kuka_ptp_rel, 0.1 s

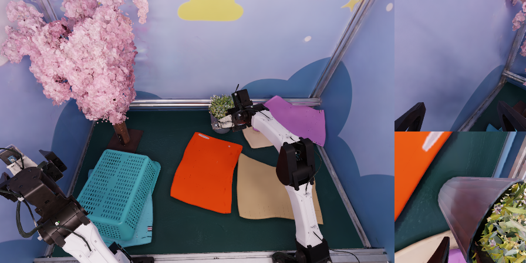R joints 19 134 124 -41 0 -90, 572 -109 113, 56 18 -81, 76 27 59, 29. L joints 48 41 50 -16 1 0, 197 521 362, 67 73 -12, 74 -68 0, 91. Camera -125 78 885, 64 -3 -77, -3 -100 2

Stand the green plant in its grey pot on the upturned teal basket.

R: PTP_REL {A1 -0.02, A2 0.06, A3 0.13, A4 -0.11, A5 -0.01, A6 -0.01}
R: GRIP(29.7)
